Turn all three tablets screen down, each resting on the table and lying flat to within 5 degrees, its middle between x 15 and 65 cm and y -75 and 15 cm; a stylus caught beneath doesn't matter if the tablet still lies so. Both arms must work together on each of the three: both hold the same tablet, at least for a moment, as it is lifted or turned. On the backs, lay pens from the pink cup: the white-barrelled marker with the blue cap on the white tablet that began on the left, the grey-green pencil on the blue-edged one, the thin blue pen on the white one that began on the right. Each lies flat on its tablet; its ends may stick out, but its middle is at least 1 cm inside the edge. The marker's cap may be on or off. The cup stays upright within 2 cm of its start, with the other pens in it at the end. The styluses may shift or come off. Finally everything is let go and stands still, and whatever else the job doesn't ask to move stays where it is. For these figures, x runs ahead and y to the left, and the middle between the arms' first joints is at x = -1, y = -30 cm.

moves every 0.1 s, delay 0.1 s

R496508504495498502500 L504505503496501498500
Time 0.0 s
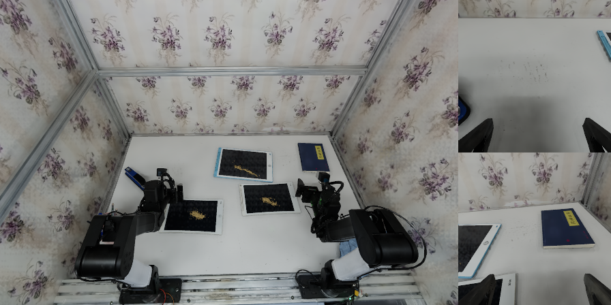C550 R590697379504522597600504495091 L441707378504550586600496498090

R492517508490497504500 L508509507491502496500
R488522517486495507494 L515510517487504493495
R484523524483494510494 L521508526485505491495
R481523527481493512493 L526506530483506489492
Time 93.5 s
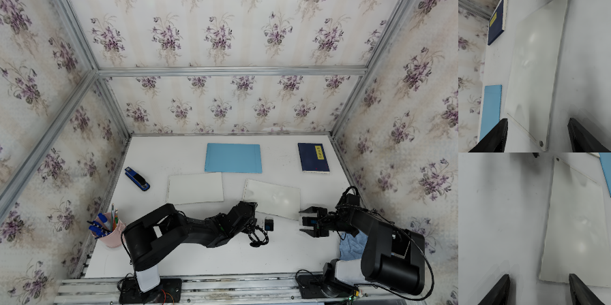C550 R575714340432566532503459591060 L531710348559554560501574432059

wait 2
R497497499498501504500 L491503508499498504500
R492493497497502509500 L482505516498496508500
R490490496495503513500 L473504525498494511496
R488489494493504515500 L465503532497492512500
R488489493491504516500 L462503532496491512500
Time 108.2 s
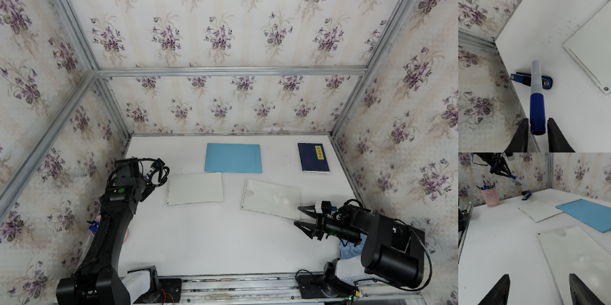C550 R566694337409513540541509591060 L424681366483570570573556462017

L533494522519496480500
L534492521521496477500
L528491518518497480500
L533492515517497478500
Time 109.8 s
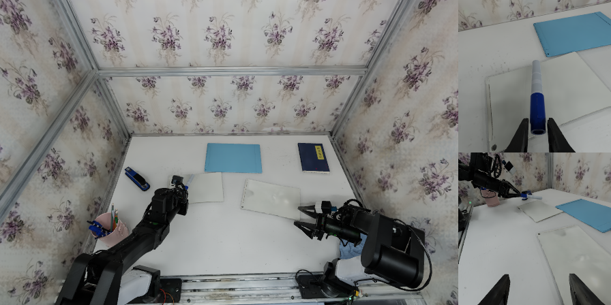C550 R566694337409513540541509591060 L459702365519551584597503476017

L513504523513501493500
L511502519513501494500
L510501515512501495500
L508495512511501495500
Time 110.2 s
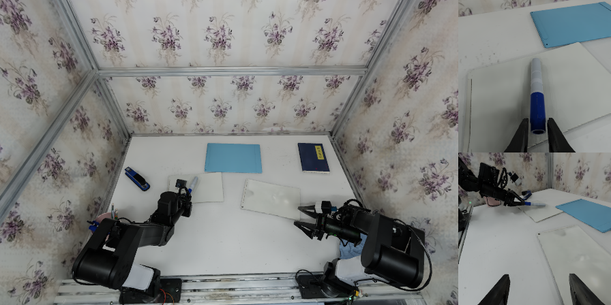C550 R566694337409513540541509591060 L461712368521550584597501476017

L507497508509501496500
L506498506507501496500
L505501505506501497500
L505499504505501497500
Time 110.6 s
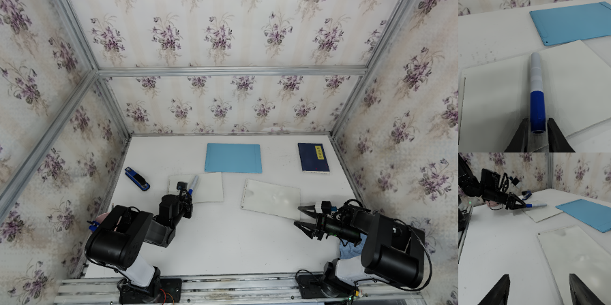C550 R566694337409513540541509591060 L461716369521548585597501475017

L505499503505501497500
L505498503504501497500
L504500502503501498500
L504500502502501498500
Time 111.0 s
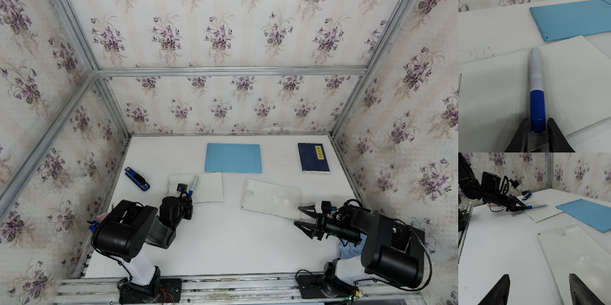C550 R566694337409513540541509591060 L461718368521548585597501475017

L504502501
L504504500500501498500
L504504499
L504503499
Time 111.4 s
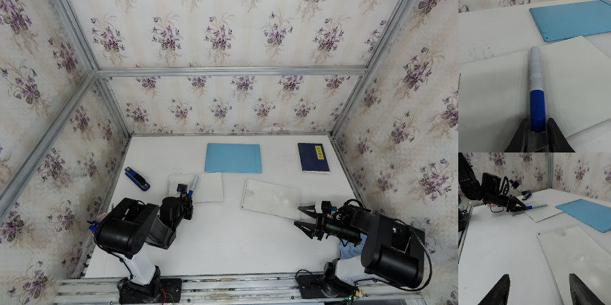C550 R566694337409513540541509591060 L461718369521547586597501475017

L504503499
L504503499
L503503499
L504503499
L503503499
L503503499
L503503498
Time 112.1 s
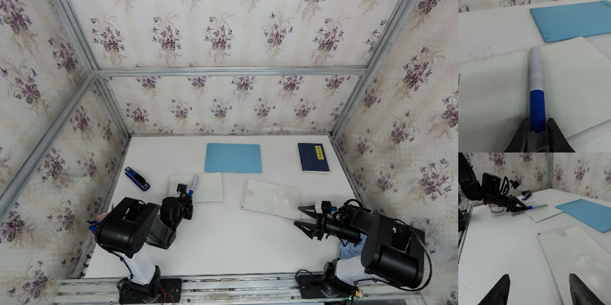C550 R566694337409513540541509591060 L461718369522547586597500476017

L503503498
L502503498
L502503498
L501503498
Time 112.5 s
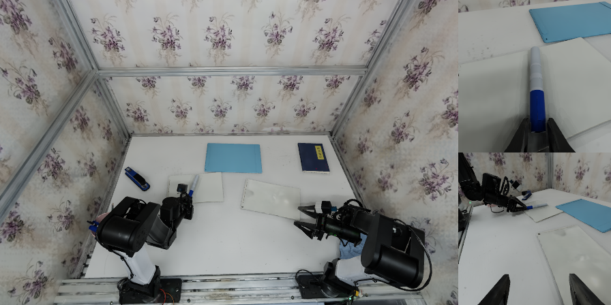C550 R566694337409513540541509591060 L462718369523546586597499475017

L501503498
L501503498
L501503498
L501503498
L501502498
L500502498
L500502498
L500502498
L499502499
L499502499
L499502499499500501514
L499502499499500501514
L499498501501499500509
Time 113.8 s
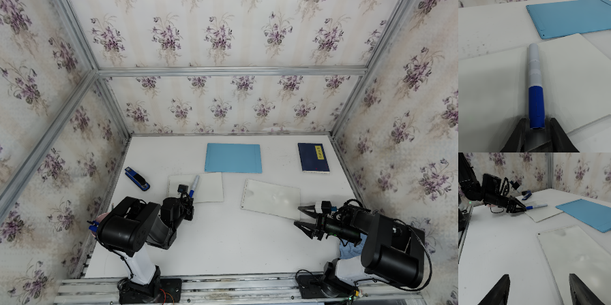C550 R566694337409513540541509591060 L463719368524548584596499473026

L495498502501497501500
L495498502501497501500
L495498502
L493497491496498502500
L491495479491498504500
L491481477493499503500
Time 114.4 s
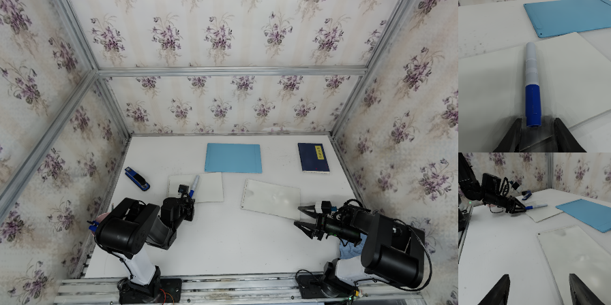C550 R566694337409513540541509591060 L462719366524550583596499473030

L494466484499499501500
L493469499501497501500
L492480509500496502500
L486491518495493504500
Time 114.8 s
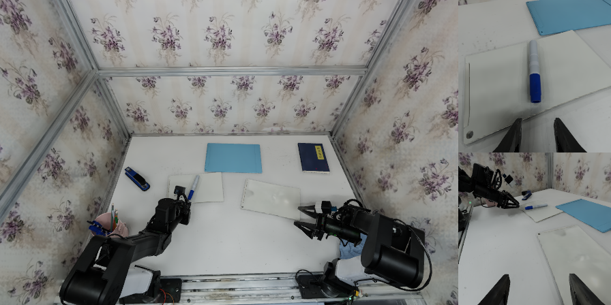C550 R566694337409513540541509591060 L460713359522556580597500474030

L480489525494490505500
L474483528494488506500
L471482527493488506500
L468480524492488507500
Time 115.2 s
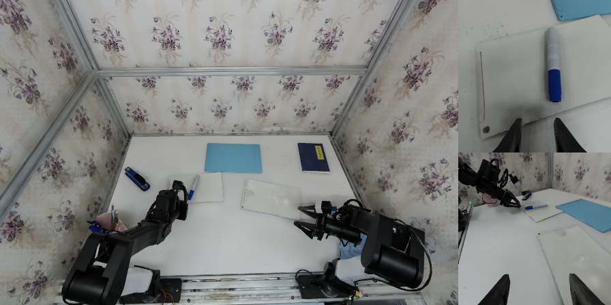C550 R566694337409513540541509591060 L453714364509568572599503485030

L468480521491488507500
L467478517490489507500
L466477514490489507500
L465475509489489508496
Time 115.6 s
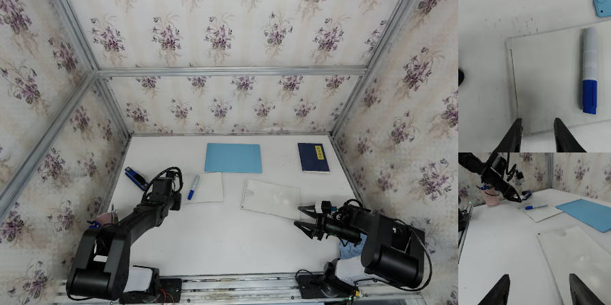C550 R566694337409513540541509591060 L443710367496579562600508496030

L465474506489489508500
L465472502489490508500
L464471499488490507500
L464469494488490507500
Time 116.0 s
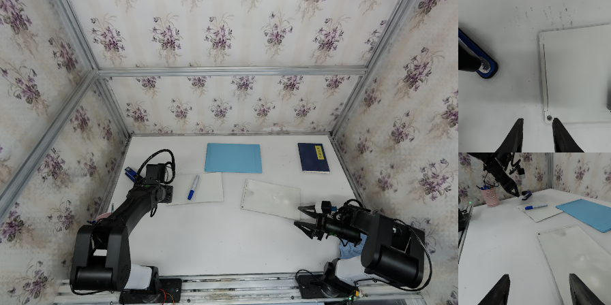C550 R566694337409513540541509591060 L432705366485587547599515505027

L465468492488490507500
L466467487487491507500
L466466484487491507500
L467464480486491507500
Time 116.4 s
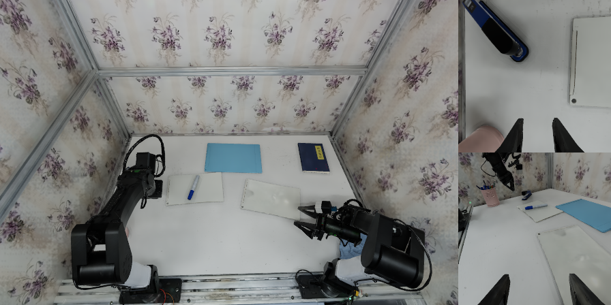C550 R566694337409513540541509591060 L423696361476592530597521513027

L468463478486491506500
L470462475486492506495
L471461472486492506495
L473461471487493505500
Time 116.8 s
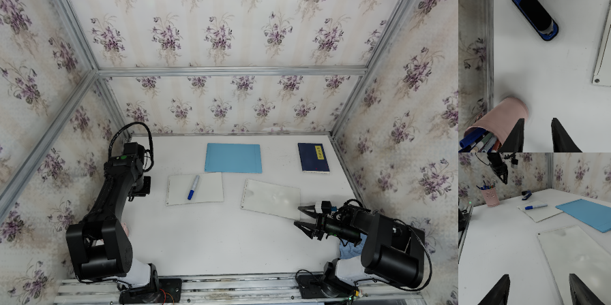C550 R566694337409513540541509591060 L415687354471594515595527517024

L473462472488493505500
L477473479491495504500
L481482486493496504500
L485490493496498503500
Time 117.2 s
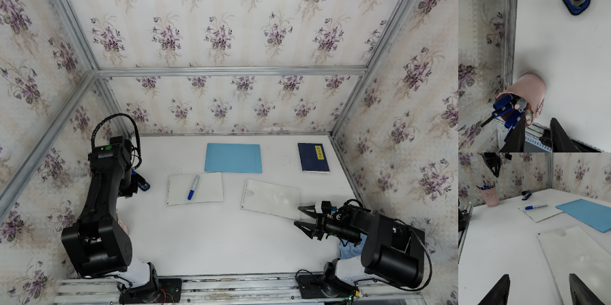C550 R566694337409513540541509591060 L408678345468595499593532520023

L487491500499499503500
L487493505502499503500
L487495508503499503500
L487497510504499503500
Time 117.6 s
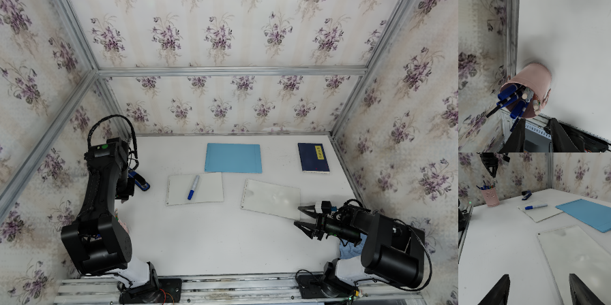C550 R566694337409513540541509591060 L406678341468594492593533519023

L488497510504499503500
L490496511505499503500
L491495512505499503500
L492495512505500503500
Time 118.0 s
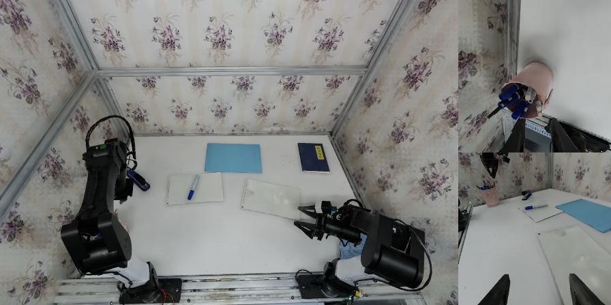C550 R566694337409513540541509591060 L405679341469594490593533519023

L492495512505500503500
L492494511506500503500
L492494511506499503500
L494495510505500503500
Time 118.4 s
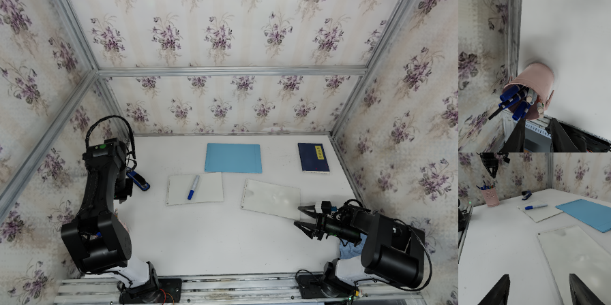C550 R566694337409513540541509591060 L404679342468594492592533520023

L497496507504500502500
L499498504
hold
hold
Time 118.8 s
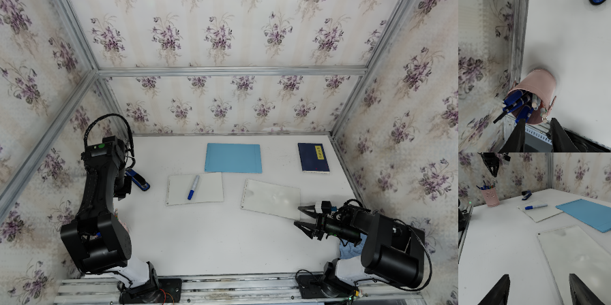C550 R566694337409513540541509591060 L403678344466594495591534521023

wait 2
L496505501501501500500
L491510503502502501500
L488517500
L488522495
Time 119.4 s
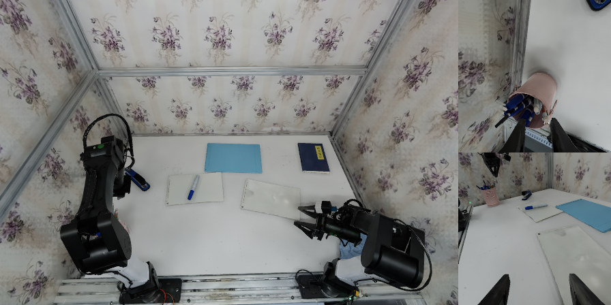C550 R566694337409513540541509591060 L401680345465594496591535521023

L491520493500500500500
L494515494
L497511494501499500500
L499509492500499500500
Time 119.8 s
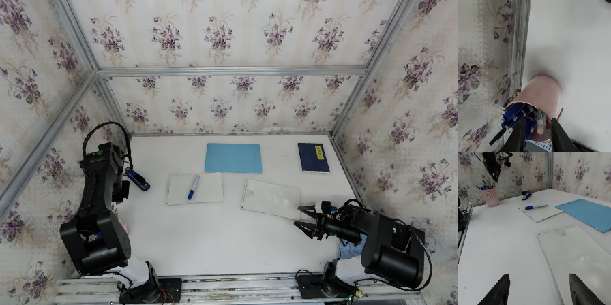C550 R566694337409513540541509591060 L398686344465594495591535521023

L500506493
L500503493
L500501494500500500495
L501501494500500499495
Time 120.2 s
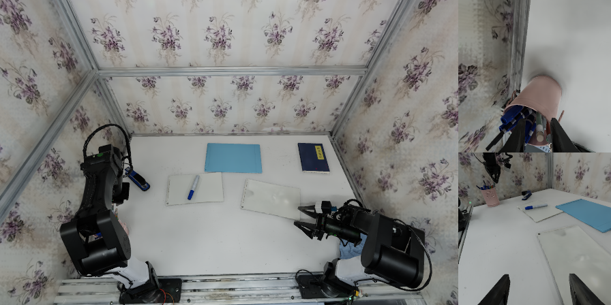C550 R566694337409513540541509591060 L398687343466594495591535521022

L501501494500500499494
L501501494500500499494
L502501495500500499494
L502502497500500499495
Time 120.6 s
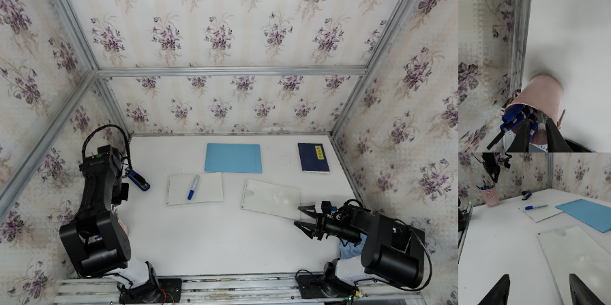C550 R566694337409513540541509591060 L398687342465594495591535521012

L502502499500500499495
L501502500500500499495
L501501501500500499495
L501501501500500500495
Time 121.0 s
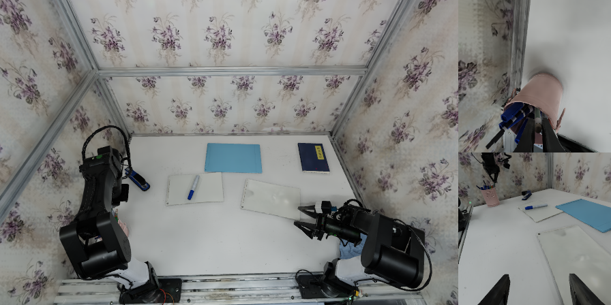C550 R566694337409513540541509591060 L398687342466594495591535521005

L501501501500500500495
hold
L501500501500500500507
L502497500501500499500
L503493500502500498500
L502489500504500498500
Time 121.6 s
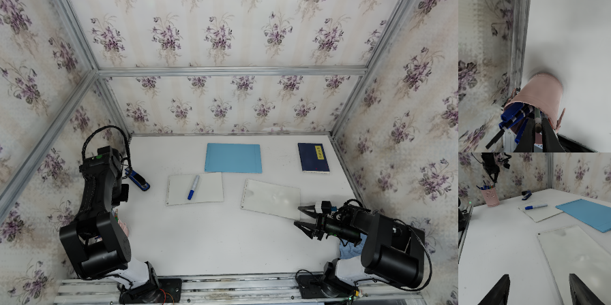C550 R566694337409513540541509591060 L398687342466594495591535521005

L501484501505500499500
L500485501504500500500
L500488501503500500500
L499492500
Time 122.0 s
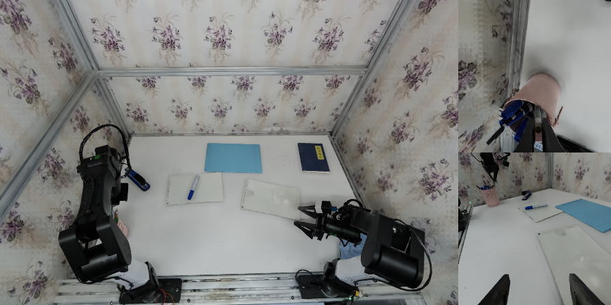C550 R566694337409513540541509591060 L399685342467594498592532522005

L499493500
L499493500
L499493500
L499493500
L499495499
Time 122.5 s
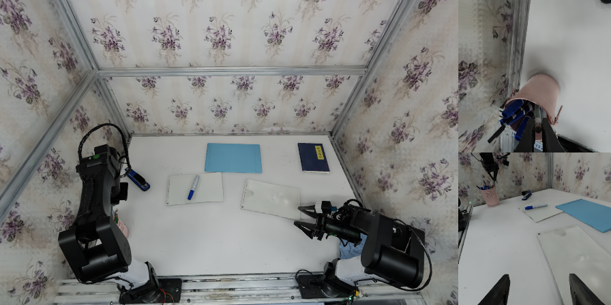C550 R566694337409513540541509591060 L399684342467595499592532523005

L499497499
hold
hold
hold
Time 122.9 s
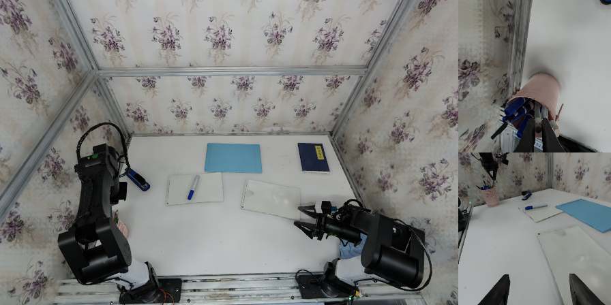C550 R566694337409513540541509591060 L399683342467594499592532523005

hold
L501497500501500500508
L503493498502499499500
L505483498504499499500
L506475498506498499500
L509466500508498500500
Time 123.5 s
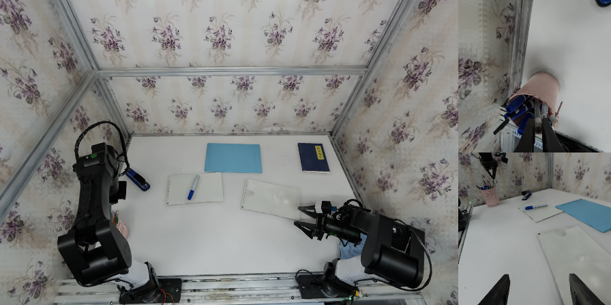C550 R566694337409513540541509591060 L399680342467595501592531523005

L511462501509497501500
L515458500510497502500
L518456499512498502500
L519455495513501502500
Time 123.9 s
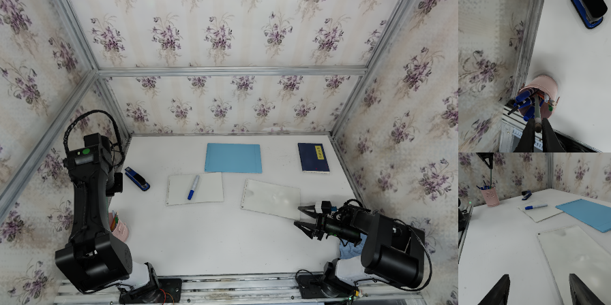C550 R566694337409513540541509591060 L401666343465593512591531529005

L517454491515503503500
L515455486517506504500
L514455484518508504500
L512459493519510505500
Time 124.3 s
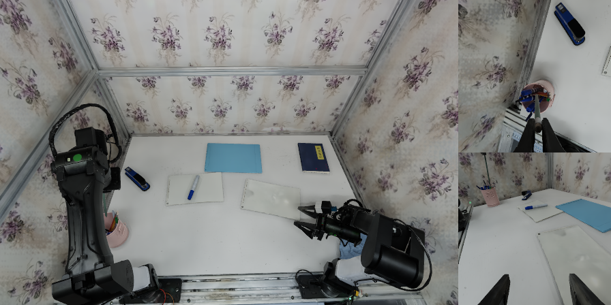C550 R566694337409513540541509591060 L407648338461586532590529531005

L509462505520511506500
L507475528519511505500
L504482547518510504500
L502488552516509503500
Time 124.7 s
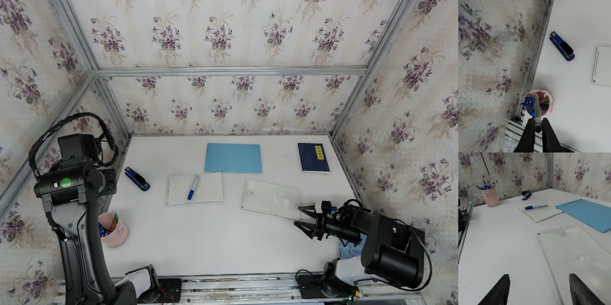C550 R566694337409513540541509591060 L409638337460577549591529529005

L504497557514508501500
L505501559513507501500
L507503562513507500500
L505502553511506500500
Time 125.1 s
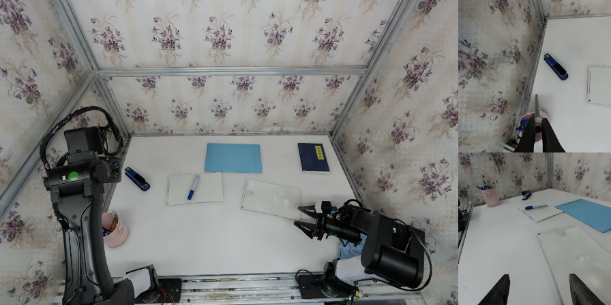C550 R566694337409513540541509591060 L411637352463570561593528525005

L508502552511505499500
L511503553512506498500
L515506557512507498500
L512507549510505498500
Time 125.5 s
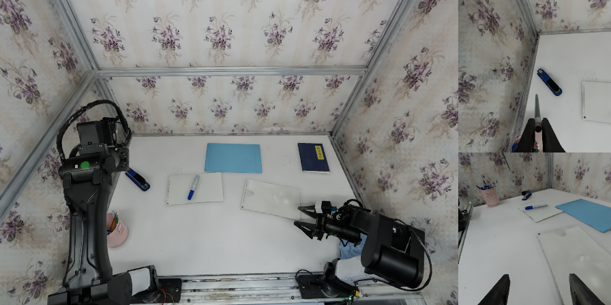C550 R566694337409513540541509591060 L413639364467566568594525521005

L514507549511506498500
L517506550512506497500
L521508554513507497500
L518508547511506497500
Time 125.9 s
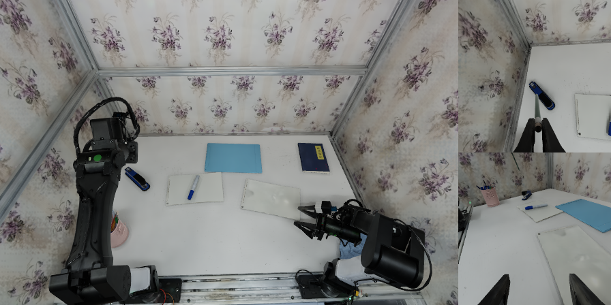C550 R566694337409513540541509591060 L417641376472561574596523517005

L520509546511506497500
L523508546512507497500
L528509549513508496500
L524509542511507497500
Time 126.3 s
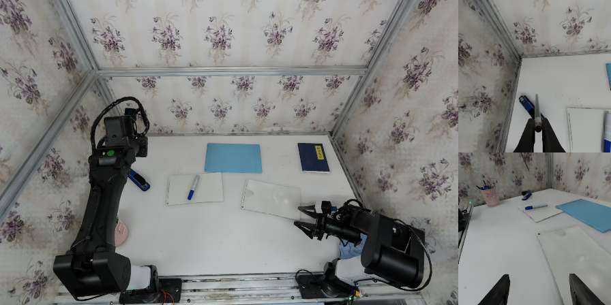C550 R566694337409513540541509591060 L423645386478557580597520512005

L525510541511506496500
L528509541513507496500
L534512543513508495500
L529512537511507496500
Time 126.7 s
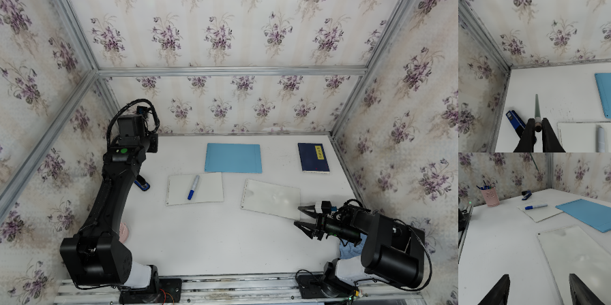C550 R566694337409513540541509591060 L429648394484552584598518508005

L531511535511507496500
L533510534513508495500
L539513536513509495500
L531512529511507495500
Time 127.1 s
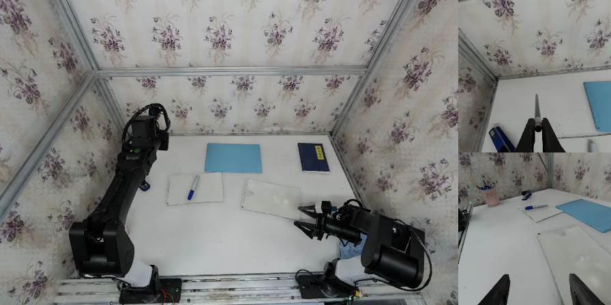C550 R566694337409513540541509591060 L439652404493545589599515501005

L533512527511507495500
L536510525512508494500
L541512526513509494500
L546517524512511494500
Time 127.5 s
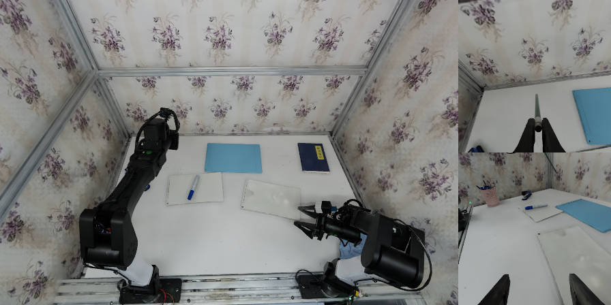C550 R566694337409513540541509591060 L447656409499540592599512496005

L547519521512511493500
L545515518513510493500
L546513514513510492500
L548512511514510492500
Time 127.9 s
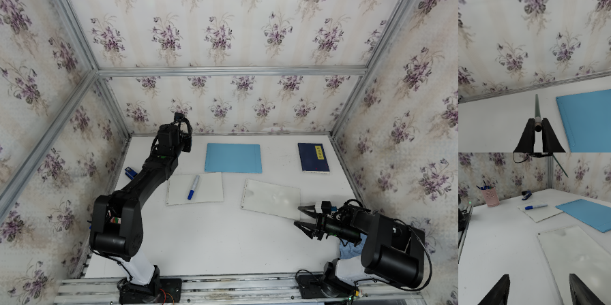C550 R566694337409513540541509591060 L461663414511533594599509486005

L545512508513510492500
L546514505513511492500
L546514502513511492500
L544512499512510492500
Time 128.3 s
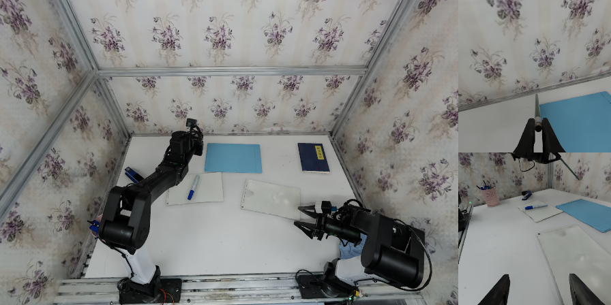C550 R566694337409513540541509591060 L474668416521524595597505477005

L545513495512511492500
L544514491512511492500
L540514491511510492500
L538520491509510493500
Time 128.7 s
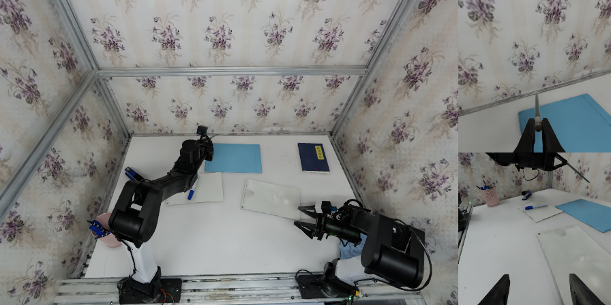C550 R566694337409513540541509591060 L486674414532516594595503468005

L537524492508509493500
L528520493507507494500
L523527497505506495500
L518531502504504496500
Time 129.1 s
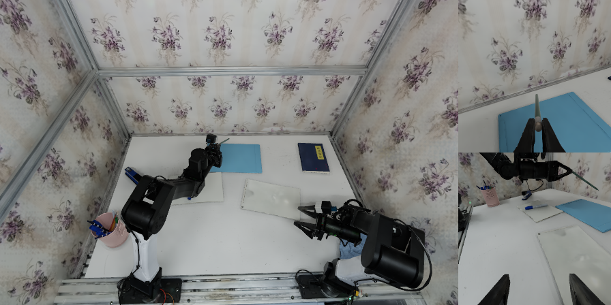C550 R566694337409513540541509591060 L495681413538512592592501461005

L515526502503503497500
L512531502500503498500
L509528503500502498500
L508529501498502499500
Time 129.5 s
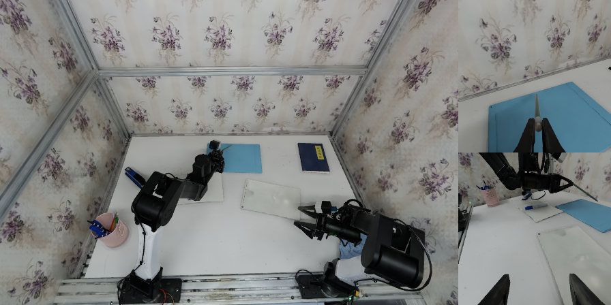C550 R566694337409513540541509591060 L497692414539515591592501461005

L507534497495502501500
L505533492492502502500
L503537489489502504500
L502545487485502505500
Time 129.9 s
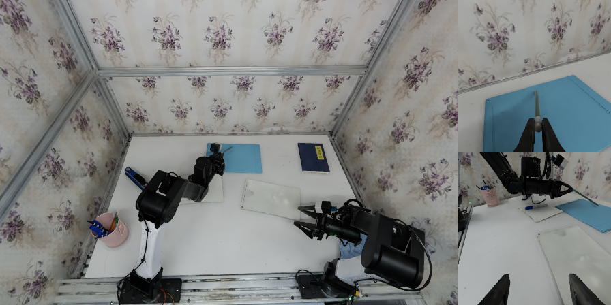C550 R566694337409513540541509591060 L497698414539519590592501461005

L501550485483502506500
L501544486485502505500
L502543486485502505500
L502542486486502505500
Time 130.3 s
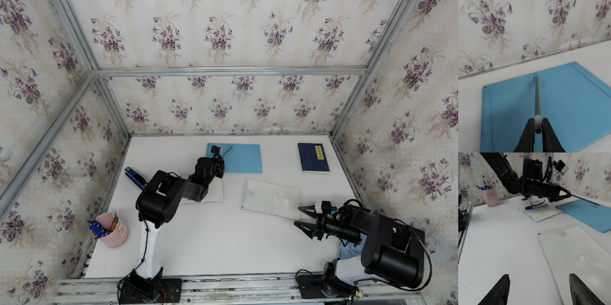C550 R566694337409513540541509591060 L496705413538530588592501460006

L503539487486502505500
L503533489489502503500
L503530491491501503500
L504527493492501502500
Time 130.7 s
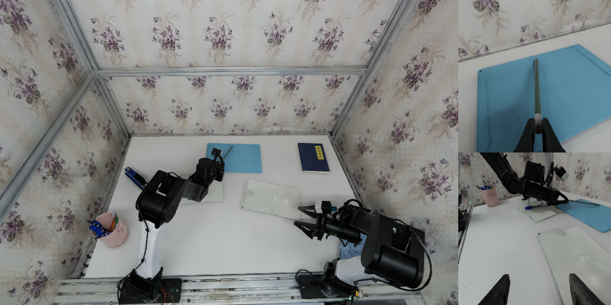C550 R566694337409513540541509591060 L495711411536539584592501460005

L505526494492501502500
L505526494492501502500
L505524494493501501500
L505523494494501501500
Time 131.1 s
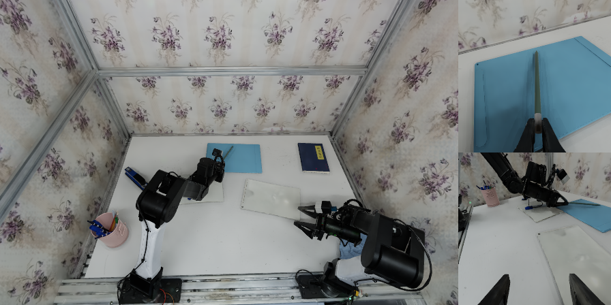C550 R566694337409513540541509591060 L495713410535543583592501460005

L506522496495501501500
L506521496496501501500
L506518496497501500500
L505516495
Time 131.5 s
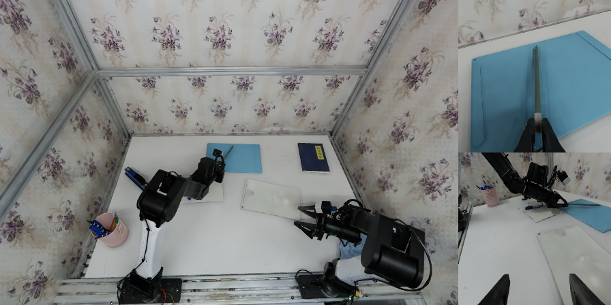C550 R566694337409513540541509591060 L495715410535546582592500460005

L505515495
L505515495
L505515495
L505513496
